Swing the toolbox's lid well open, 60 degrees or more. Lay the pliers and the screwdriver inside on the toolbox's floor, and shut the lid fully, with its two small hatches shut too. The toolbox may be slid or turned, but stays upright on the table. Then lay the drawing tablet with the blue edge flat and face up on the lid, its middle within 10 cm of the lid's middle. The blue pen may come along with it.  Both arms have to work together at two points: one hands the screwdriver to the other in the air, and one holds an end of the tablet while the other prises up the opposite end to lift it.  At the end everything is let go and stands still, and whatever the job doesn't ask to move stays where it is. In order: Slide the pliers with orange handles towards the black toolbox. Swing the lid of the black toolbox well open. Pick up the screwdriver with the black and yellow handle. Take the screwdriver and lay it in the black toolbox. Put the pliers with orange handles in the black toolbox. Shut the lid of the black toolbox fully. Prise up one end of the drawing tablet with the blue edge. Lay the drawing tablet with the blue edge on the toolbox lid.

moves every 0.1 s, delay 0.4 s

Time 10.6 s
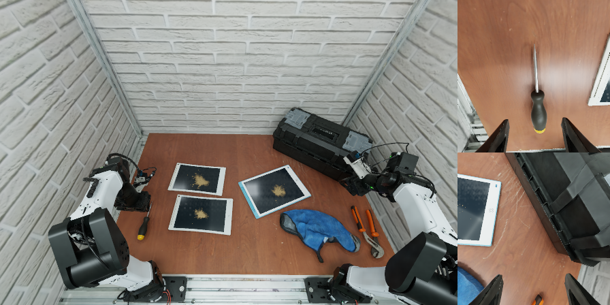C550 R616657359483576562585479549070 L415680329502600500600498493056

R472501559494484502500
R477506551495488503500
R483508534496492503500
R487506525497495502500
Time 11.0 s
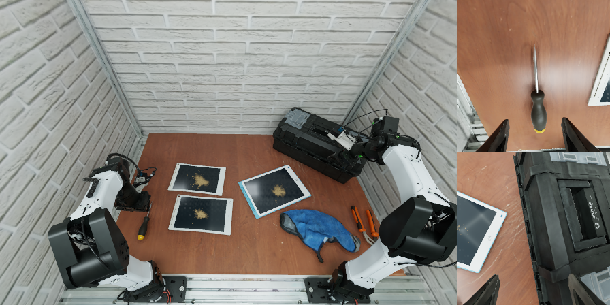C550 R607648383472577558569474568073 L415680329502600500600498493056

R489506511497496502500
R490507503496497501500
R491509498496498501500
R492509499496498501500
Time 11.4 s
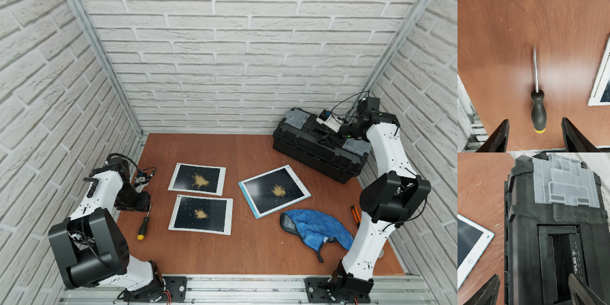C550 R603647400466576555562474574073 L415680329502600500600498493056

R493509500497498501500
R493509500497498501500
R494508500497499501500
R496505500
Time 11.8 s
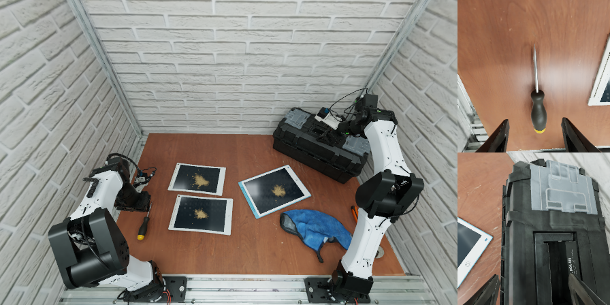C550 R602647401466576555561474575073 L415680329502600500600498493056

R498502500
hold
hold
hold
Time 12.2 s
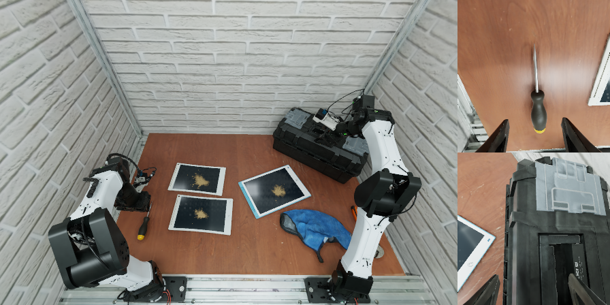C550 R600649401465578552560476576073 L415680329502600500600498493056

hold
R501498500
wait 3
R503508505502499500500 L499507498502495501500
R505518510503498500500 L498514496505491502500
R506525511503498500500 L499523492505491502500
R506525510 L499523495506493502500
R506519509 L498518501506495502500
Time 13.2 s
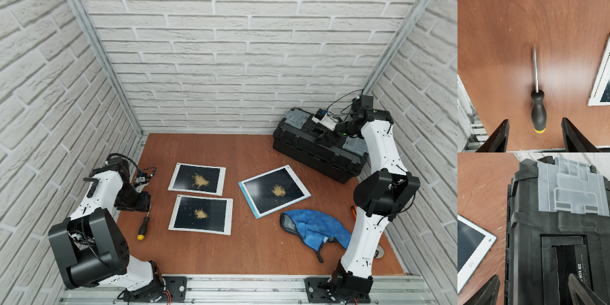C550 R600649401464578552560477576073 L415680328502600500600498493056

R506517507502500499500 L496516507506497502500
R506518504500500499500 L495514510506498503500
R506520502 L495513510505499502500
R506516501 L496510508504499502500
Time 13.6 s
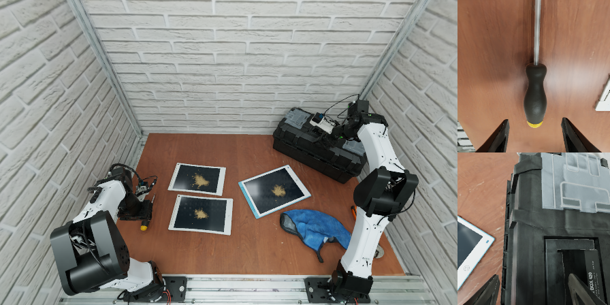C550 R600656403462577552559477577073 L417690322503600498600497500056

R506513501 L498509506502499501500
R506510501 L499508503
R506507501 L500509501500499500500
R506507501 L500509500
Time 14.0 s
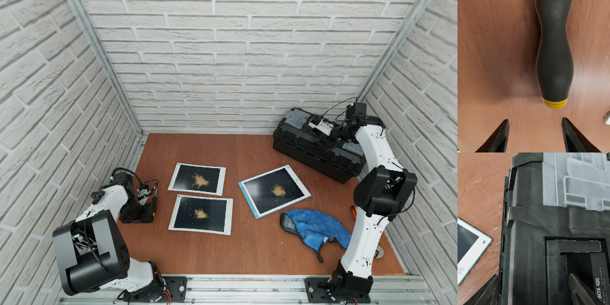C550 R600659403462577552559477578073 L416693322502600501600498501056

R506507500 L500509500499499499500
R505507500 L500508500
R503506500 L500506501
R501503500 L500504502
